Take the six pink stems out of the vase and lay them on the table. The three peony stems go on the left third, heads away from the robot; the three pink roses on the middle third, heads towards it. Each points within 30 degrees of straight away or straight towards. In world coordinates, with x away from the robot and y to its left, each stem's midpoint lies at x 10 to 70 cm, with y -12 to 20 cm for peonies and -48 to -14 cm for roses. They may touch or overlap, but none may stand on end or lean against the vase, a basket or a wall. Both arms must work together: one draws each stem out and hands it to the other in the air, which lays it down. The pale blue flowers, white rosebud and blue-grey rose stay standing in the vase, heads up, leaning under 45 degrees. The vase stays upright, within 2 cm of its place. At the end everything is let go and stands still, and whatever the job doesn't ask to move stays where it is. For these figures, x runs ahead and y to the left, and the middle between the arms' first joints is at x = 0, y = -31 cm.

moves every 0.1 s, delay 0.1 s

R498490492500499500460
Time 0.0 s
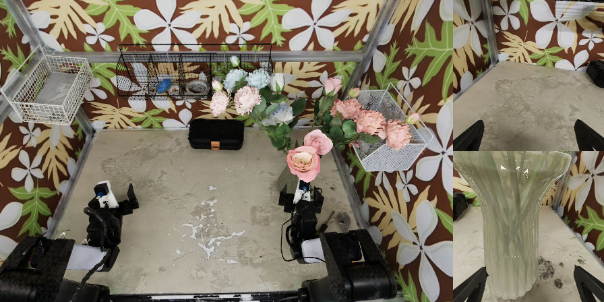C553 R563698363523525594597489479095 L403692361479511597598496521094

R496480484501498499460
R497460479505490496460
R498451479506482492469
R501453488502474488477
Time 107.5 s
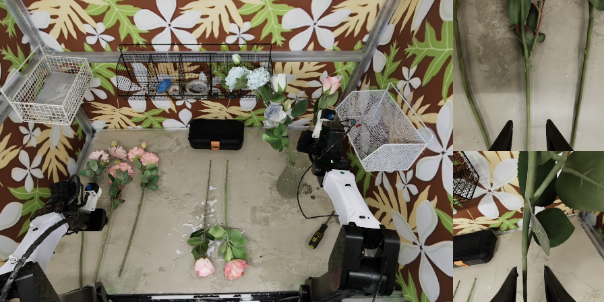C553 R567663395499546589597523489030 L392709337505592538600495500035

R497500501 L502495500
R497501500 L501496501
L500498502
hold
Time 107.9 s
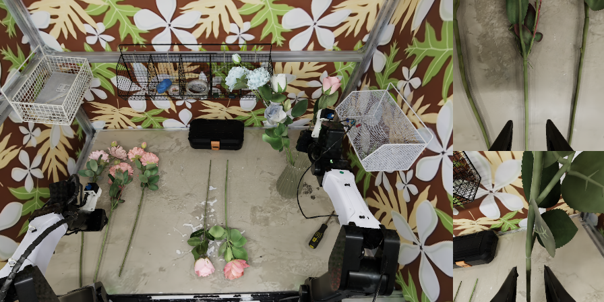C553 R566663395499546589597523489030 L392708336505592538600494500035

hold
hold
R500501500500500500470 L500500501500500500529
R499501500500500500470 L500500501500500500529
R498501500500500500488 L500500500500500500516
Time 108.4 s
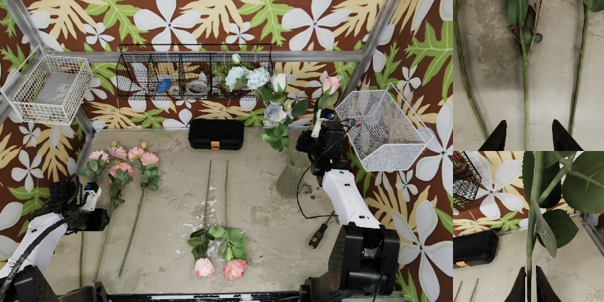C553 R566662395499546589597524489001 L392707337505592538600494500063

R498501500
R501494501 L505497498499500499500
R504487503499500501500 L509493496498501498500
R510471506499500503500 L519483491497502495500
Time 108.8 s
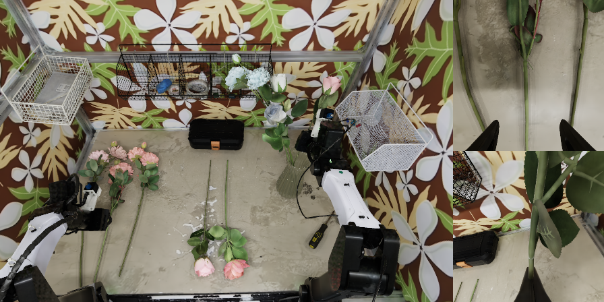C553 R566662395499546589597523489001 L393707336506592538600494499063

R515458507499499505500 L529474487496503493500
R519449507499499506500 L540465480495504491500
R522447505499498507500 L547461474493505489500
R521450503499497508500 L550460469490504487500
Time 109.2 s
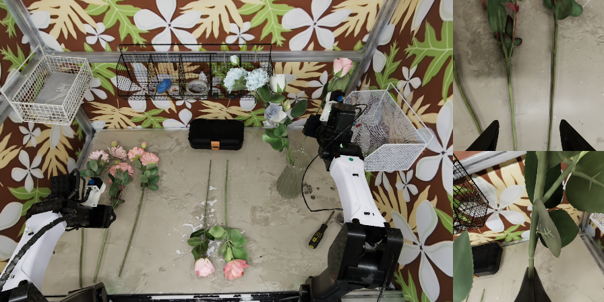C553 R571643400499542591596527489001 L403695335514592538599489492063

R520453501499496509500 L551460466488504486500
R520455498500495509500 L551461465486503486500
R519455497501494510500 L552461463486503486500
R518454494505493510500 L552459463485503487500
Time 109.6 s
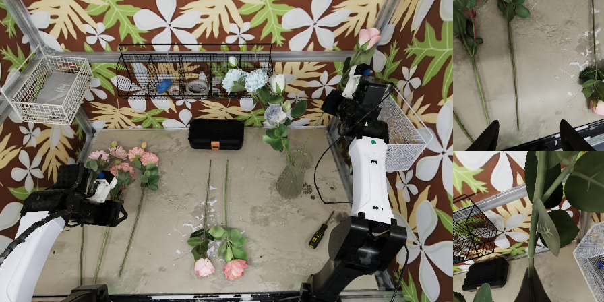C553 R580623403495536593594534492001 L420680329528591531596476484063

R516453491508492511500 L552458463485503487500
R513456487510491511500 L545463466486502488500
R510457485513491511500 L539471470486501490500
R506466486512491509500 L527482477486499493500
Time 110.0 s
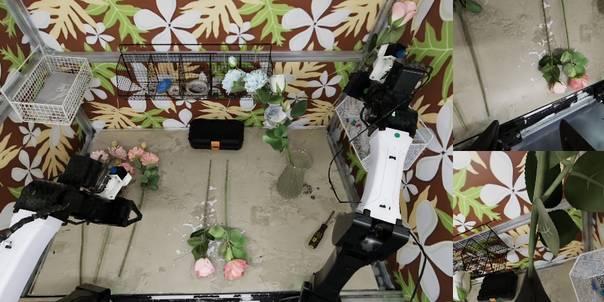C553 R588606401490523597591542500001 L436665321542588523590463478063

R503471488512492507500 L520488483488498495500
R498478490509493504500 L510496489491497498500
R496486492505495502500 L505501492493498499500
R495490492503496501500 L502503495495498500500
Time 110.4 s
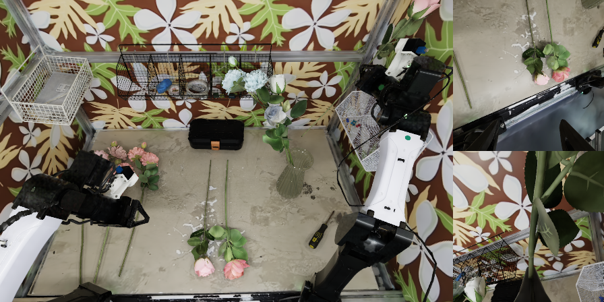C553 R590601400484514598587548507001 L441661317546587517588457481063

R496493492502497500500 L501503497496499500500
R497493492 L501503498497499500500
R498494492 L501503498497499500500
R498495492 L501503499
